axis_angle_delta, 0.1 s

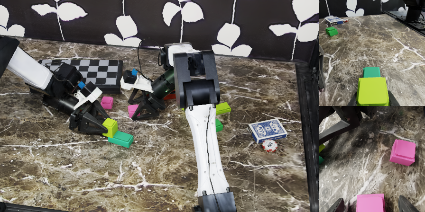R 411 -35 18, -26 72 -65, 94 34 0, 67. L 305 20 44, -26 -93 -25, -96 27 2, 31. Camera -565 -276 937, 73 12 -67, 16 -99 0

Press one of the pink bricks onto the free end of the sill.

right position: 0.0 -0.1 -0.3; rotation: -0.35 0.93 -0.07 0.5; gripper: 6.8
left gripper: 0.0
